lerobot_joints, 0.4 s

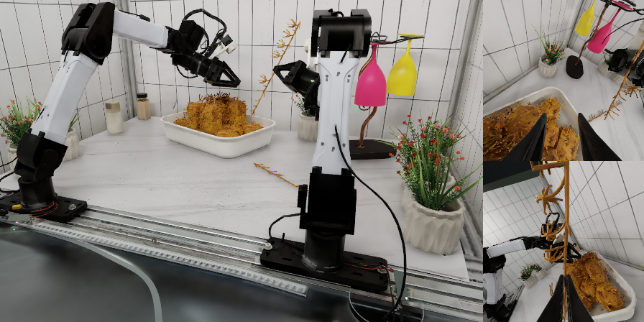R joints 7 117 62 78 -56 51, 462 -104 251, 40 89 20, 83 -27 -49, 3. L joints -14 125 110 -25 46 11, 522 46 202, 32 -83 -46, -82 -49 30, 41. Camera -503 -342 385, 87 31 -37, 34 -94 -1
{"right_j1.pos": 6.7, "right_j2.pos": 116.9, "right_j3.pos": 62.1, "right_j4.pos": 78.3, "right_j5.pos": -56.2, "right_j6.pos": 50.7, "right_grip.pos": 4, "left_j1.pos": -13.8, "left_j2.pos": 125.2, "left_j3.pos": 110.0, "left_j4.pos": -24.8, "left_j5.pos": 45.6, "left_j6.pos": 11.2, "left_grip.pos": 44}

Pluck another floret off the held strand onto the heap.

{"right_j1.pos": 6.7, "right_j2.pos": 116.9, "right_j3.pos": 62.1, "right_j4.pos": 78.3, "right_j5.pos": -56.2, "right_j6.pos": 50.7, "right_grip.pos": 0, "left_j1.pos": -19.1, "left_j2.pos": 118.8, "left_j3.pos": 105.6, "left_j4.pos": -26.4, "left_j5.pos": 46.8, "left_j6.pos": 9.9, "left_grip.pos": 45}
